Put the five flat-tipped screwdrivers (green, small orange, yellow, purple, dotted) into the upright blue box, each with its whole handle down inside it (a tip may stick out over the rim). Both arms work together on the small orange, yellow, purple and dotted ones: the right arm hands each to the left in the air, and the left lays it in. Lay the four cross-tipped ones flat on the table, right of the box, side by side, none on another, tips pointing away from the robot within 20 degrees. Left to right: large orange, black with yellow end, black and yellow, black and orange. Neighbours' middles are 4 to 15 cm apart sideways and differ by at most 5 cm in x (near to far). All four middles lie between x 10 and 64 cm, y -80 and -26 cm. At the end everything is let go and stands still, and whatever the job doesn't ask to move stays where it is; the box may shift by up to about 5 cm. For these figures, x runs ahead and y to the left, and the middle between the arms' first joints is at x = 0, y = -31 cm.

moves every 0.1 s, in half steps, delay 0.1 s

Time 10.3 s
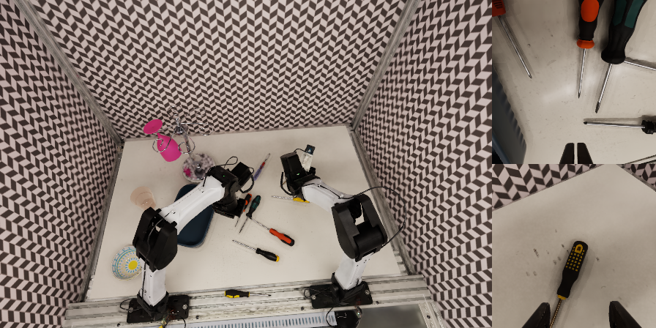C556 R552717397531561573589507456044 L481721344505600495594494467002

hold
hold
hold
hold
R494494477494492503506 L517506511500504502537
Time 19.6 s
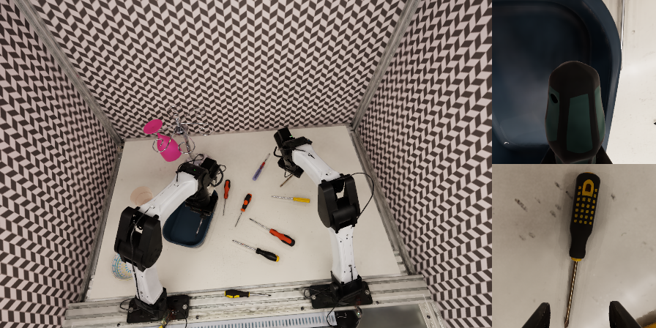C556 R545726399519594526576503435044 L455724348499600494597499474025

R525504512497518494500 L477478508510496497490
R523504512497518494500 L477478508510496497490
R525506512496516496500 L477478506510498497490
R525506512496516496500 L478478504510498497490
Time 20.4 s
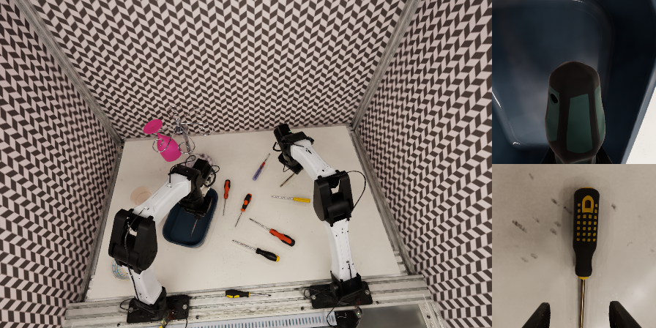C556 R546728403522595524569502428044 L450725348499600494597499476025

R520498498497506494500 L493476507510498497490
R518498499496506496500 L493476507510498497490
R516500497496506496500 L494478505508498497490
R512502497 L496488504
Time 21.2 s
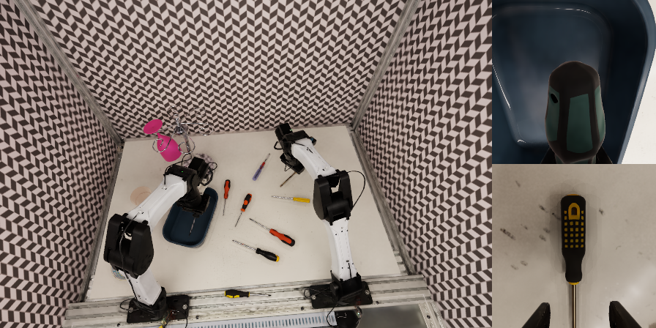C556 R548728403525594521567499426044 L450722349501600499597499476025

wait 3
R503510510493500509500 L500524504
R507520519484500519500 L500548506498502500490
R509538519480500524500 L500568506
R506552504478498524500 L501574508
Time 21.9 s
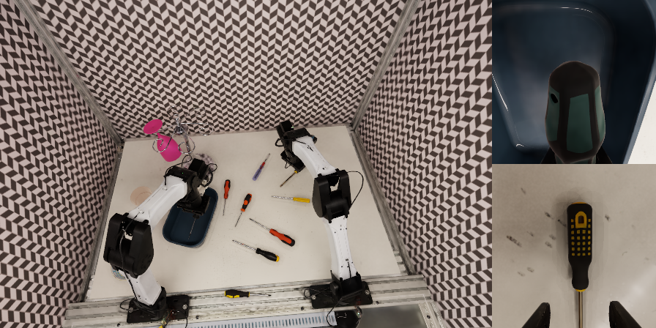C556 R550729408521596520565501424044 L449726348501600498597499476025

R497548488478496520500 L503564510
R485540487485492515500 L505554512
R483530493493492511500 L505544512
R484524497497494510500 L505542510
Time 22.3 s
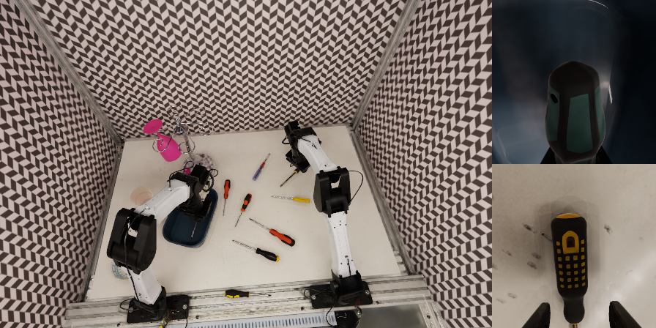C556 R553736407516598512564498423044 L449734349501600498597499475025

R486524497497494508500 L503536506
R486524495497494508500 L503532506
R488526495497494508500 L502530504
R489530493496494506500 L502530502
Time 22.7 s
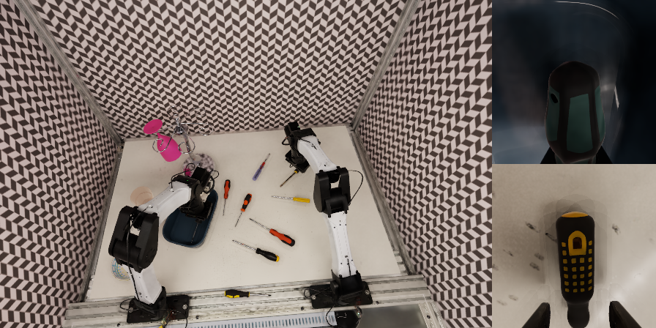C556 R552738407515598512565499424044 L449738350501600499597498475025

R488528495496496506500 L500526500
R488528497498496506500 L500520498
R490528495496496506500 L502514500
R491522493496496506500 L502514498
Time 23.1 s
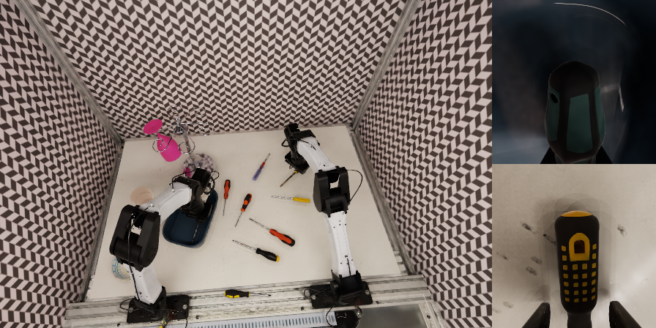C556 R552740408515598512565499424044 L449739350502600500597498475025

R489518493496496506500 L500514498
R489516493496496506500 L500514498
R489514493496494506500 L500512498
R489514493498494506500 L500506498
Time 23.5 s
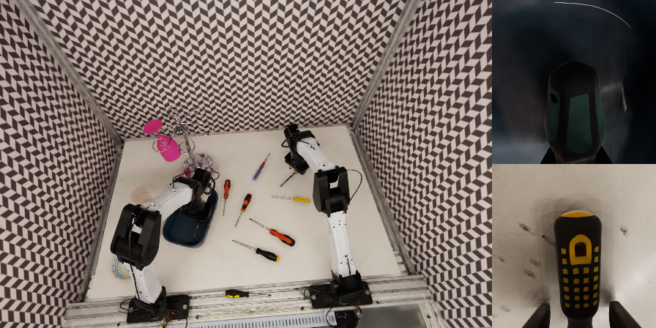C556 R552741408515598512565499424044 L449741350501600498597499475025

R489512493498496506500
R493508493
R495508494
R498504496500498502500
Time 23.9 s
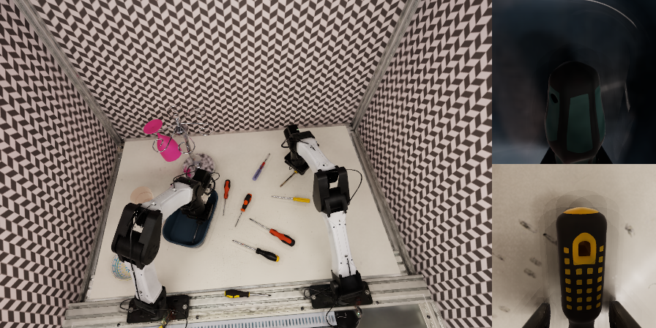C556 R552742408514598512566500425044 L449741349501600498597498475025

R500498498502498500500
R500498496502498500460 L500500500500502500514
R500498496500500500460 L500498500500502500509
R500498496500500500477 L500498500500502500508
R500498494498500500479
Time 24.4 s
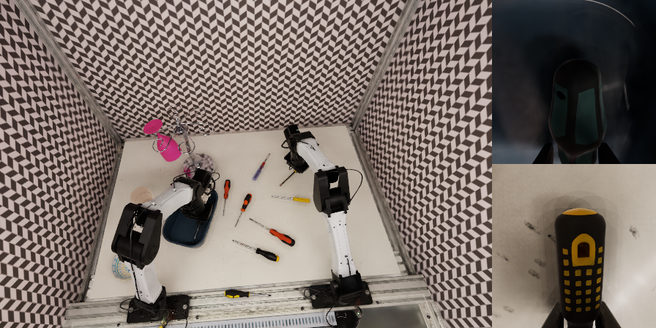C556 R552742408514598514566501425022 L449741349501600498597498475035

R500498494498500500479
R500498494498500500479
R500482494 L500480500
R500466494 L500462500
R491444483504494504490 L502436502
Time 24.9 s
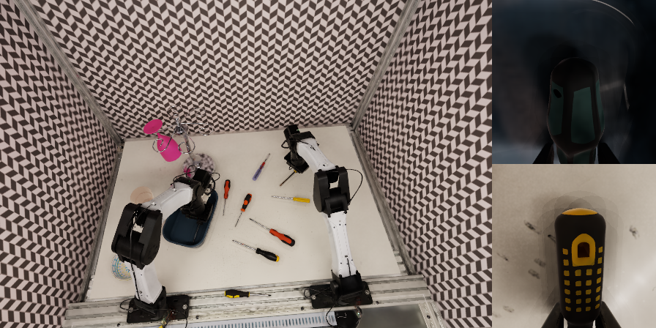C556 R552742408514598512566500425022 L449740349501600497597498474034

R482424478509490509490 L504416504
R467418465520480520490 L506408502509498489500
R453402462532474529490 L508408497512494479500
R437404465539468537490 L510418495515492465518
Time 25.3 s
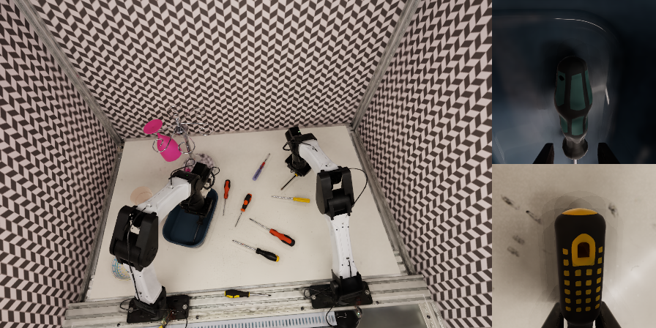C556 R551739399508599511570502429022 L450730351505600500597495475034

R423410480547464542490 L516426499516492457518
R417422483547462544490 L526436502518494451511
R417432479544462546490 L538444503518496449500
R416430477542462548490 L551448510521498445500
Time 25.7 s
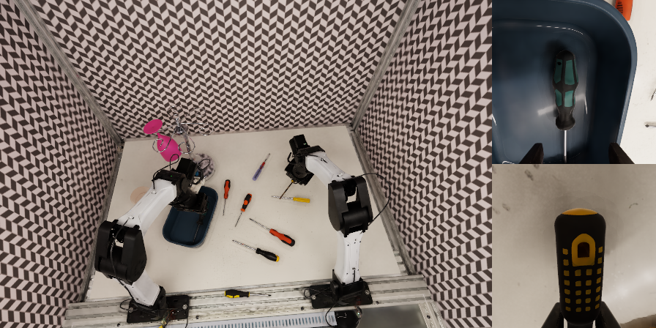C556 R543733389488597523578523442022 L451720351524597507595477480052

R416426477542462550490 L559448519521498443500
R414420477540462551490 L564454525521496442500
R412418475540460551490 L568456528521494442500
R412418471538460553490 L572462530519492439500
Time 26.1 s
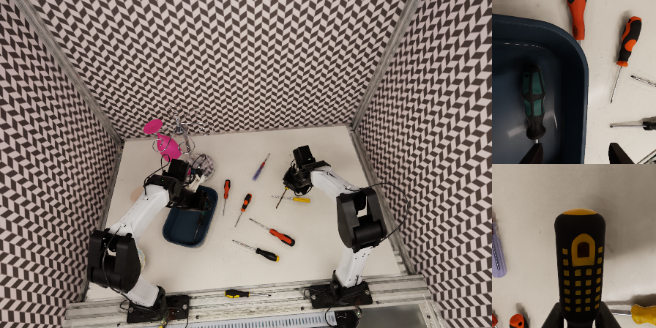C556 R534731381465589529578545457022 L458716352547587514588456480052

R413420465536460555490 L574460532519492437500
R413418461532460555490 L575460538517492437500
R413416459529458557490 L577460540517492437500
R413414457529458559490 L581456543515490435500
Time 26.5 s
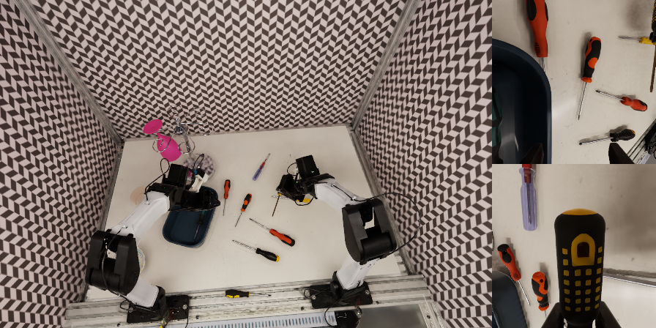C556 R525728373442577527571564472022 L467715355567572520574435483052

R416414453527458558490 L583460541513490435500
R416416449525458558490 L585462541509490437500
R416412447523458560490 L591464542505490436500
R422412449521460558490 L591462542501488438500
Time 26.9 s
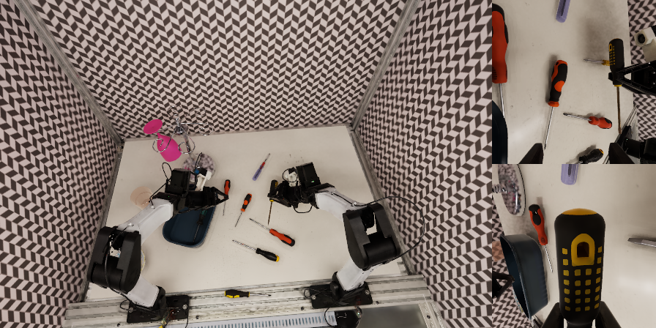C556 R515725365422560518558580484022 L477715360581552527556418489052

R430412452520464556490 L589458541501486438500
R448418468519472544490 L565454533504488452500
R463428483517480532490 L558450531503488458500
R476436494516488521490 L552450528505488462500
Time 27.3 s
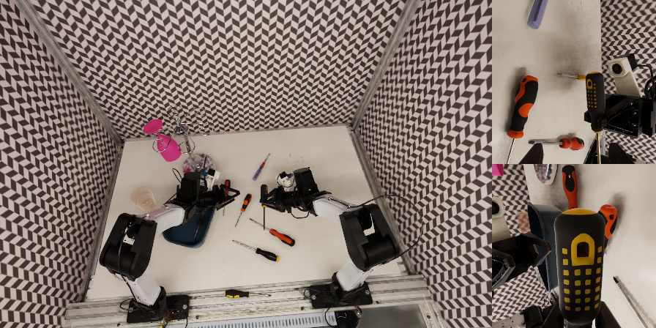C556 R508721360411545510545589491022 L486714365588535531538407497052

R482446497515490517490 L552460526503488464500
R484450495515492515490 L545472520502488470500
R486452495515492513490 L535474517502488476500
R488458495513494511490 L527470516504488478500
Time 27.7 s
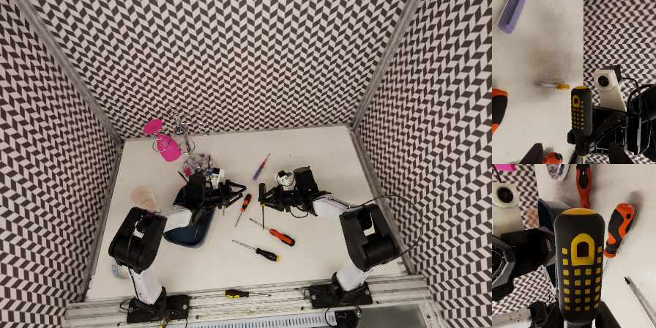C556 R506717359409541509541591495022 L493713367590525535526403502052

R492472497509496507490 L525472514504490480500
R498488500 L525478512503490482500
L525480512503492484500
R502504500 L525480510503492484500
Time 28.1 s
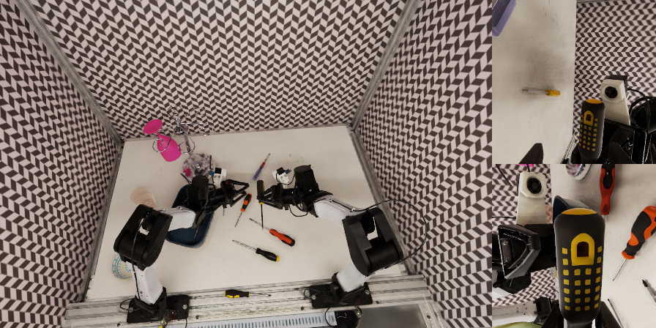C556 R505713359408538509538593500022 L496712369590520538520402505052

R502506500 L519478510505492486500
R502504500 L515476509507494489500
R502504500 L509474507509496491500
R502504500 L510478505511498493500
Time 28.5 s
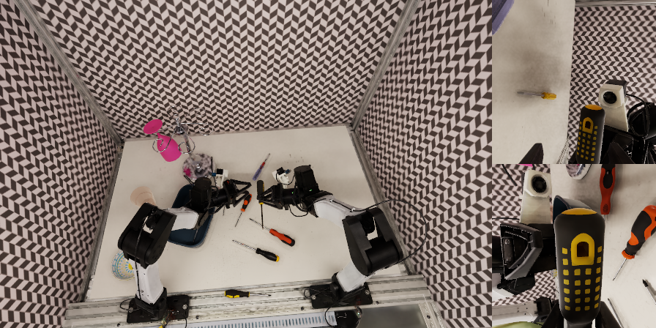C556 R505713359408538509538593500022 L497712370590518540517402507052

R502504500 L510480503510498495500
R502504500 L508482503508498495500
L508484503508500495500
L504488502506500497500
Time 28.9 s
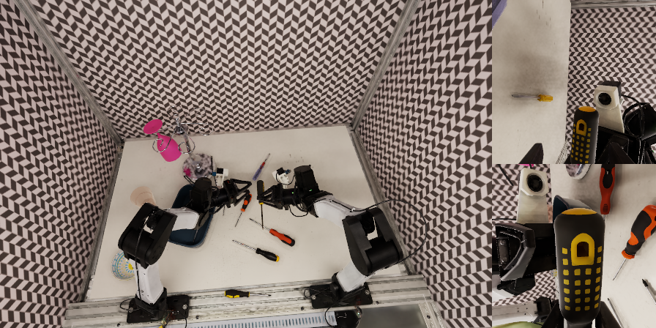C556 R505713359408538509538593500022 L498710370590516542515401505052

L502494500
L502496500
hold
hold
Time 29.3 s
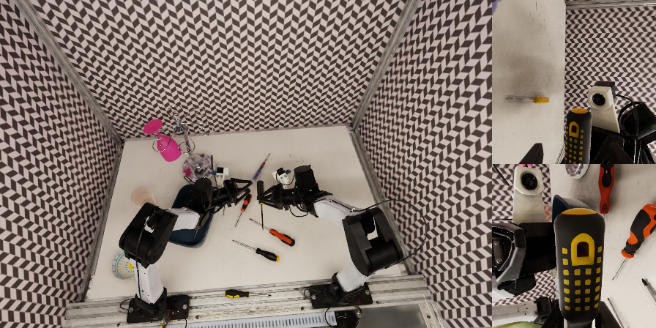C556 R505713359408538509538593499022 L498709370590514542514401502052

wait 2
L518502505
L533504511
L539504513
L537504517
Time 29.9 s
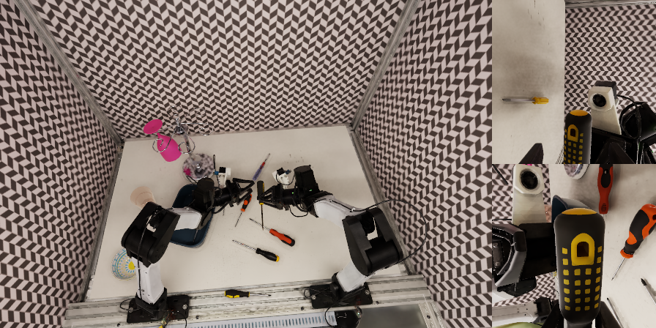C556 R505714359408538509538592499022 L502710371590513541514401502052

L527504518
L521504518
L517506515
L513508511
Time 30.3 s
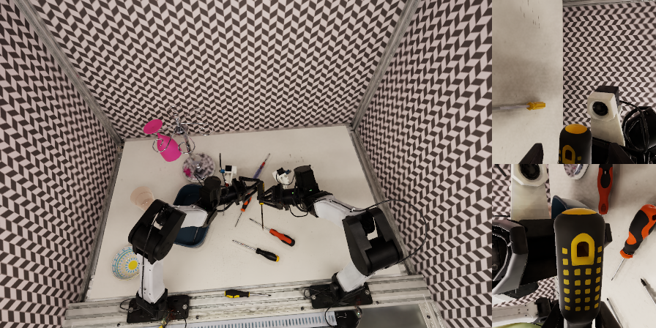C556 R505714359408538509538592499022 L506709373590512541513401501052

L513508511
L515508511
L517508511
L511508509
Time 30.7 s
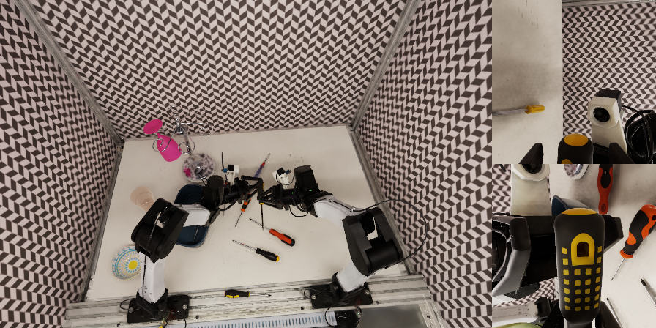C556 R505714359408538509538592499022 L509710374590512542513401500052

L505508506
L500508504
L500506504
L500506504
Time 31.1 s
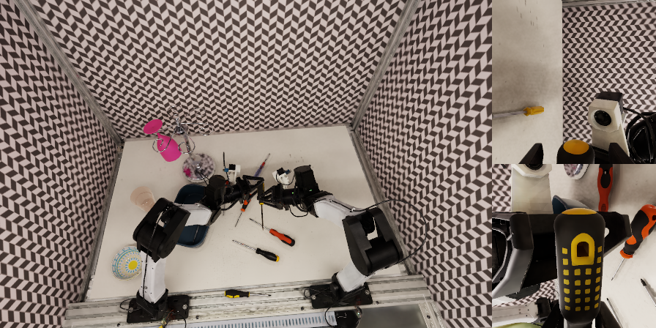C556 R505714359408538509538592499022 L509710374590513542514401501052

L500504504
L500504504
hold
hold
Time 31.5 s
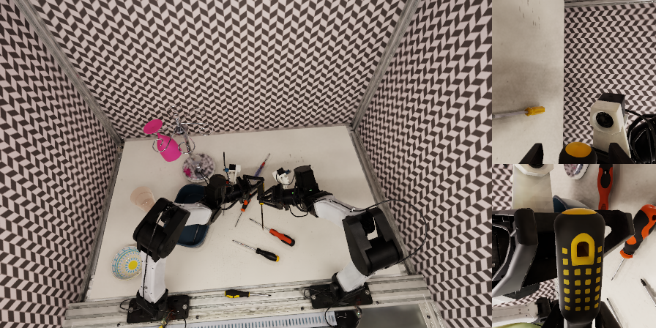C556 R505714359408538509538592499022 L509711375590514542514401502052

L498500500500500500460
L498498502500500500460
L500498500500500500465
L500500500498500500473
